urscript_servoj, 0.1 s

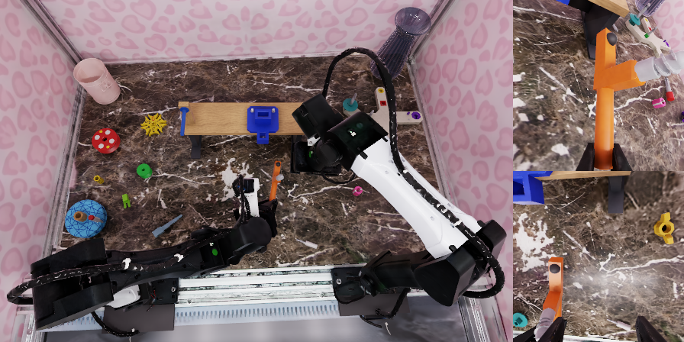R joints 32 87 83 -71 0 36, 268 -133 187, 17 15 -97, -5 -99 -16, 59. L joints -72 87 38 15 -30 -55, 197 -48 110, 68 -53 -51, -25 -82 52, 14. Camera 5 -2 879, 34 -1 -94, -4 -100 0
servoj([0.5643, 1.5254, 1.4415, -1.2341, -0.0079, 0.6220]) # right
rq_move(92) # right
servoj([-1.2593, 1.5225, 0.6624, 0.2675, -0.5267, -0.9609]) # left
rq_move(217) # left

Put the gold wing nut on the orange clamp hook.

servoj([0.4812, 1.5056, 1.3143, -1.1204, 0.0093, 0.4570]) # right
servoj([-1.2530, 1.5295, 0.6584, 0.2805, -0.5225, -0.9689]) # left
rq_move(255) # left
